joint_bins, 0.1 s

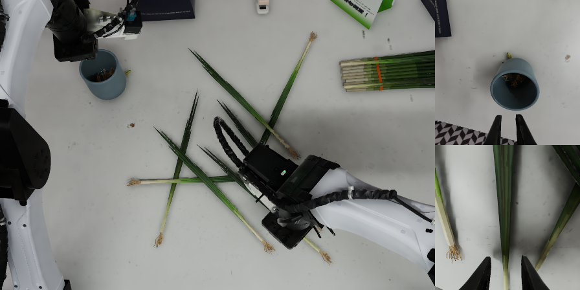R joints 50 100 59 -48 0 2, 186 -78 23, 1 0 -100, 75 -66 0, 29. L joints -2 129 127 -79 0 78, 471 295 132, 14 0 -99, -97 -19 -14, 18. Camera 12 -1 876, 35 7 -93, 4 -100 -6

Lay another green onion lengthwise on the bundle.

128 132 130 128 128 128 79 128 128 128 128 128 128 50
